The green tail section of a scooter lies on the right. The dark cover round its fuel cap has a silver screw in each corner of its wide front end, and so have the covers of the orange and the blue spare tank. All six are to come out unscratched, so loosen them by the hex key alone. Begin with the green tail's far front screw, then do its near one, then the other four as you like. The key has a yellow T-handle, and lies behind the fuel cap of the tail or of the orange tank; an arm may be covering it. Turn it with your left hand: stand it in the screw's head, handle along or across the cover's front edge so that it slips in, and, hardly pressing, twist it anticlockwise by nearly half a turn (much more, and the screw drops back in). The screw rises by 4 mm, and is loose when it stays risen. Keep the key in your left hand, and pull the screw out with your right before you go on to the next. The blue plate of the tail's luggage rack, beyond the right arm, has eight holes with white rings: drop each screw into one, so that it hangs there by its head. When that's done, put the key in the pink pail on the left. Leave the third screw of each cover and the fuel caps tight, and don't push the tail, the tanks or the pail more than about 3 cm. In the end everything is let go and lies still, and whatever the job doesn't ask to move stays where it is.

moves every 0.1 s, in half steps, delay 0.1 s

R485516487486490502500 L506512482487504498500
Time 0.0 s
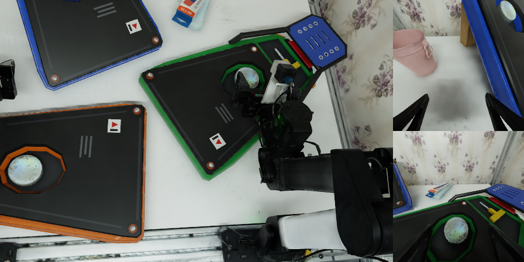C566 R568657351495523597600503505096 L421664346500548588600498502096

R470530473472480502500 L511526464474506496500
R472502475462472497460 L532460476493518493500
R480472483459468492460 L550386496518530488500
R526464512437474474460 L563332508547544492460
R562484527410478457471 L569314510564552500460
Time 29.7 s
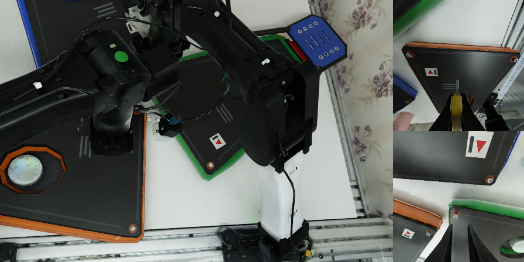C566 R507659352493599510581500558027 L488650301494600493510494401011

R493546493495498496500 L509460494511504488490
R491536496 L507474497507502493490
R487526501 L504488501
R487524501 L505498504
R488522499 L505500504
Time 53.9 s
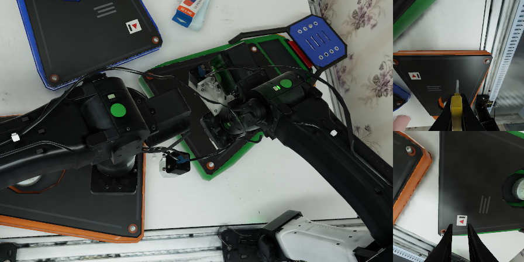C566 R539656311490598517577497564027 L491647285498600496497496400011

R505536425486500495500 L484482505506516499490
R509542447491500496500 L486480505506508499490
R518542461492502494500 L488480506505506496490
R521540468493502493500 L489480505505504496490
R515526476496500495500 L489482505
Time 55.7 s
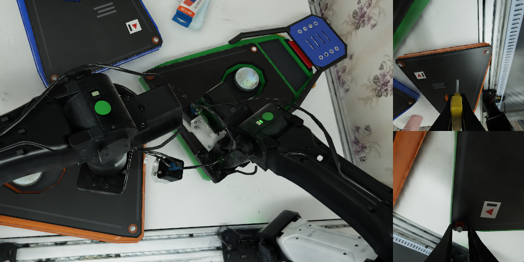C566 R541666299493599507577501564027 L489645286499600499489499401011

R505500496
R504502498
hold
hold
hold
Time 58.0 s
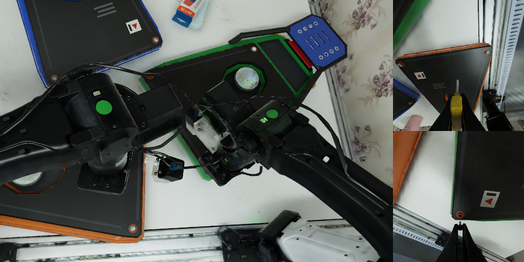C566 R543661296498600502577501564010 L489645286499600499490498401011

R493434557506508505500
R494438587508512506500
R512454620503518502500
R528466636500520500500
R547476643497520500500
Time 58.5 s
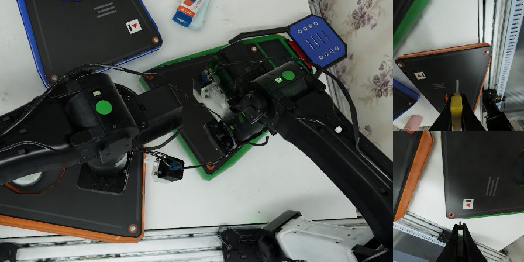C566 R543651310495600506583500556010 L489645286499600499490498401011

R559480644499518502500
R575484635499518502500
R587488629497516500500
R598492617497516500500 L506500495500512500490
R606496609494516501500 L511502491501526498490
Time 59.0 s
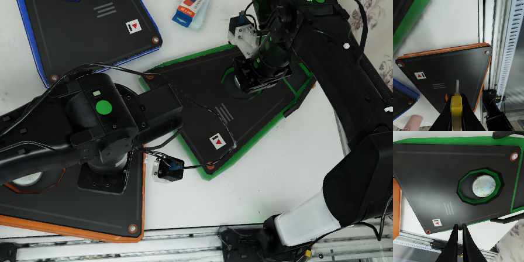C566 R560648342498600506593500537010 L489645286499600499489498401011

R617500594493514503500 L522504476501560498490
R624502585493514503500 L530506462501590498490
R632508573493514503500 L543508444501626498490
R636510568495514504500 L548510436503648500490
R636516571502512504500 L553512437505656496490
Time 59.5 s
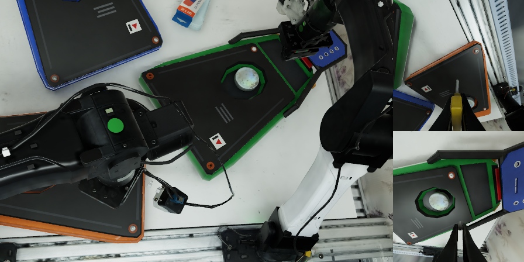C566 R587649361499600505598500522010 L494646280499600500441499419011

R638520572508510503500 L554514438505656494490
R616526562512506501500 L544520446504634495490
R596528555513502499500 L535526449504614498490
R558532522504498501500 L510532455500580503490
R533532506500496503500 L490536459499552509490
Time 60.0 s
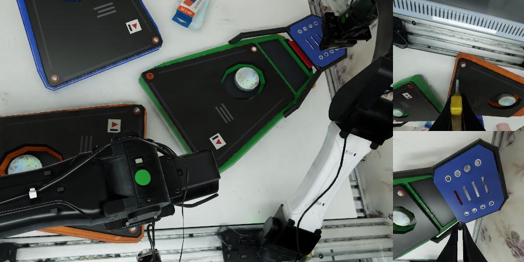C566 R612653371501599511599498512010 L503649270503600502401503483011

R513526499499494504500 L482532470499530509490
R508522499499496504500 L486520478498518506490
R506510505 L492512484498510503490
R508506506 L492508487498508503490
R508506506 L491510486498506503490
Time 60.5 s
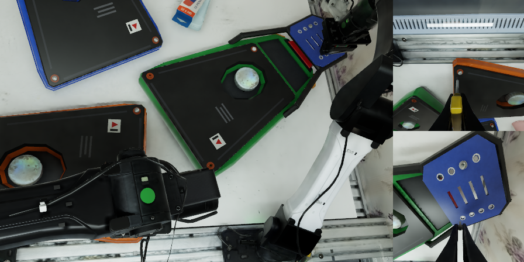C566 R612656370500600508599499515010 L502652268500600502400500494011

R508504506 L491510486498506503490
R508504506 L489512485498506503490
R509502504 L490510483498506503490
R508504503 L488510482498506503490
R507504500502498504500 L488508482498506503490
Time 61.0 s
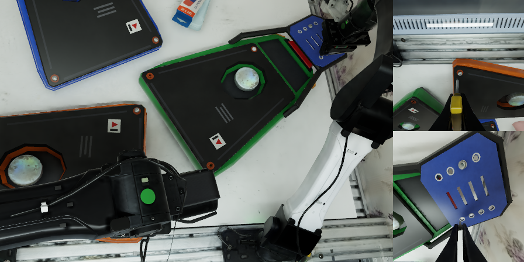C566 R612657370500600508599499515010 L502653268500600502400500494011

R506500502 L487508483498506503490
R506498505 L489506485498504503490
R506498505 L491504486
R506498505 L491504486
R506496505 L491504486
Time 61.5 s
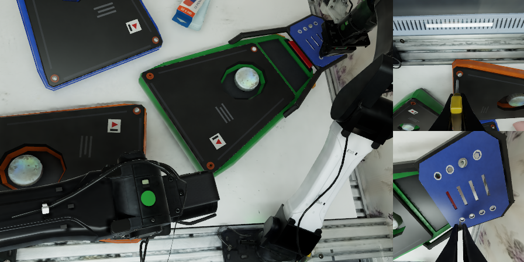C566 R612658370500600508599499515010 L502654267500600501400500494011

R506498505 L489504487
R504498505 L493500493
L496496495
L498494496
L498494496
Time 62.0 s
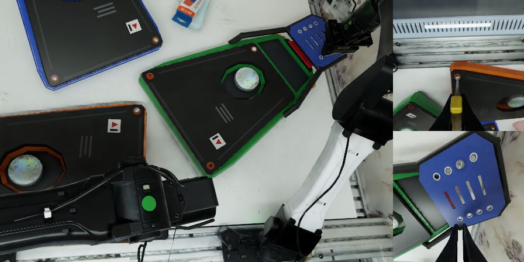C566 R613657371498600509599500515010 L501655266498600501400498496011

R500504500 L498496499
R498506499
R500504500
R500504500
R500504500
hold
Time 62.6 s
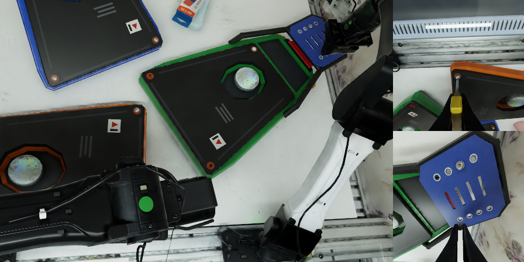C566 R613657371498600509599500516010 L501654266499600501400499496011

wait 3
R503502500 L500502497
R503504500 L501502496499502502490
R503506500 L500504497
R503508500 L500504497
R503512500497502500500 L501508498
R503514500 L501510498500500503490
R503518500 L501512498499500504490
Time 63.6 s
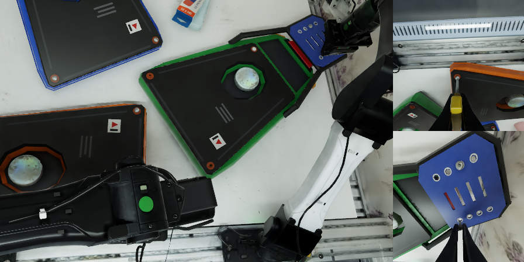C566 R613658371498600509599501516010 L501654265498600500400498497011

R503514500 L503514500
R503510500 L503514500
R501510498 L503514500
R501510496 L503514500
R501508496 L503514500
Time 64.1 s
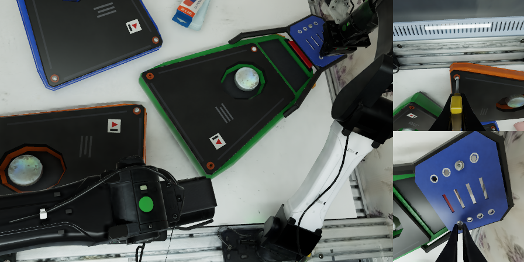C566 R613659371498600509599501516010 L501654265498600500400498497011

R501508496 L503514500
R501508496 L503510500
R501508496 L503510500
R501508496 L503510500
R501508496 L503510500
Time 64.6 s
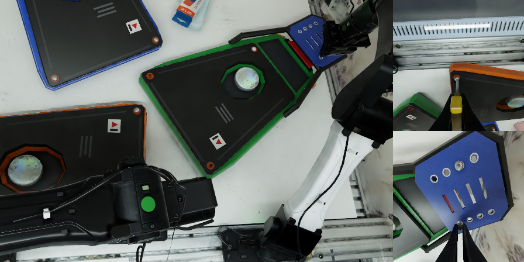C566 R613659371498600509599500516010 L501655265497600500400497497011

R501500496 L515508496498496496490
R501492496500500500500 L526506492494492491490
R496484495 L534506490494480488490
R495476494501500498500 L543506489492466484490
R492472494 L540506489492506484490
R491470491 L538506488495552484490
R496472492 L534504490495518486490
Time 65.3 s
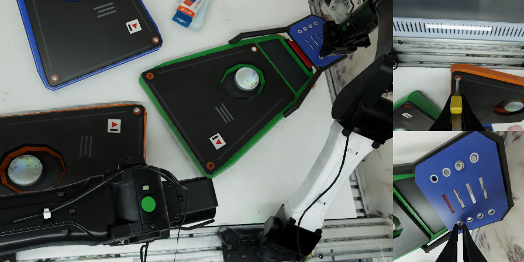C566 R613659371498600508599501516010 L501655265498600499400498495011

R497476493 L534506490494468488490
R501478496 L534506490494492488490
R501482496 L531506491495538486490
R504482495 L534506490495512486490
R504480498504502498500 L534506490494464488490
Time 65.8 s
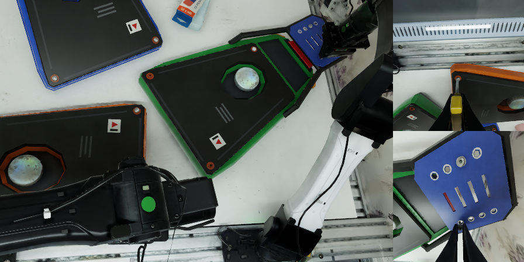C566 R613660370498600507599501515010 L501655265498600499400498499011

R502476497 L534506490494490488490
R501476498 L533506489495538486490
R501476498 L519506494497528493490
R501476498 L506508499499500502490
R501476498 L501508498500488503490
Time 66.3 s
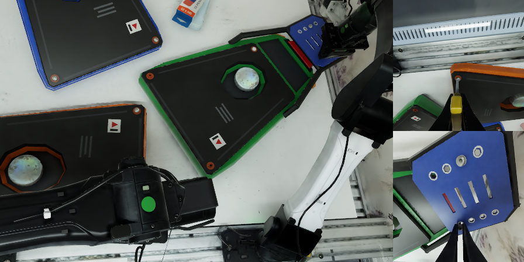C566 R613660370497600507599501515010 L501655265498600499400498502011

R501476498 L500508500502488504490
R501476498 L500508500502492504490
R501478498 L500508500502496504490
R501480498 L500508500
R500488497 L500508500
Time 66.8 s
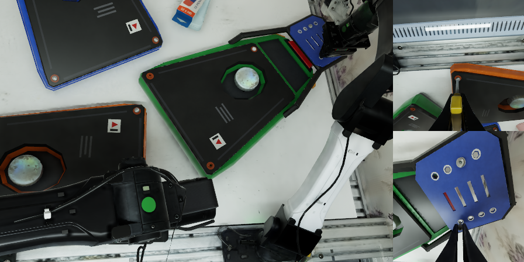C566 R613658370498600509599501515010 L501655265498600500400498498011

L500508500
L500508500
R501506498 L502508501
R501504498 L502508501
R501504498 L500508500
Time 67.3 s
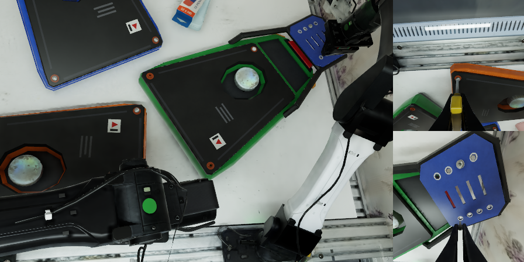C566 R613657370498600510599500515010 L501655265498600500400498498011

R500504500 L500508500
R500504500 L500508500
R500504500 L500508500
R500504500 L500508500
R500504500 L500508500
R500504500 L500508500
R500504500 L500508500
L502508501
L500508500
L500508500
L500508500
L500508500
L500508500
L502508501
L500508500
R503504502 L489506512507494507490
R503506502 L478504521513490512490
R503508502497500500500 L472504529519478514490
R503512502 L467504533521466515490
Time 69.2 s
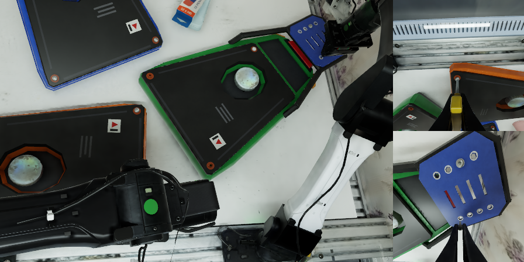C566 R613657370499600510599500515010 L501656265496600501400496494011

R502514501 L465500531518506516490
R502518501494500501500 L467500528513550517490
R502522501493500503500 L467498528514518515490
R502524501493500503500 L467498528516468512490
R502520501493500503500 L467498528515492513490
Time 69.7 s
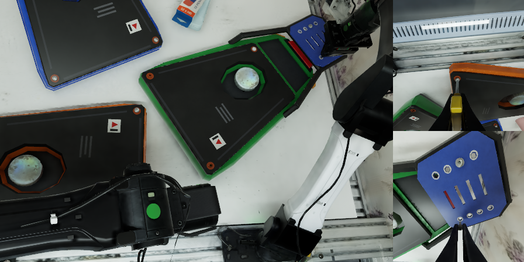C566 R613658370498600508599500515010 L501656265496600503400496497011

R502514501 L467500528513536517490
R502510501 L467500528514508515490
R501510498 L467498528516462512490
R501510498 L467498528515490513490
R501510498 L467498528513536517490
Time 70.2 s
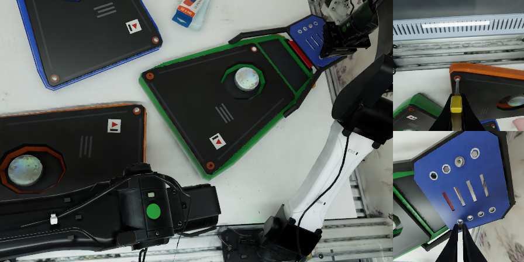C566 R613659370498600507599501515010 L501656265496600503400496493011

R500508500 L480500518505528511490
R500506500 L492502504498498503490
L497502500496486499490
L501502498494486498490
L501502498494492498490
